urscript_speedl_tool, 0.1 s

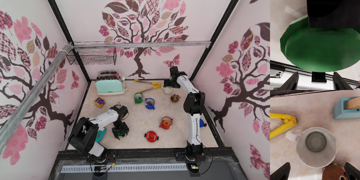R 325 766 690, 5 92 39, 99 -1 -11, 94. L -100 832 261, 18 93 -33, 86 2 51, 58. Camera 879, -1 76 65, 100 1 0

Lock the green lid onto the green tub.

speedl(in_tool([0.000, 0.000, 0.000, 0.00, 0.00, 0.00]), a=5) # right
rq_move(0) # right
speedl(in_tool([0.000, 0.000, 0.000, 0.00, 0.00, 0.00]), a=5) # left
rq_move(98) # left
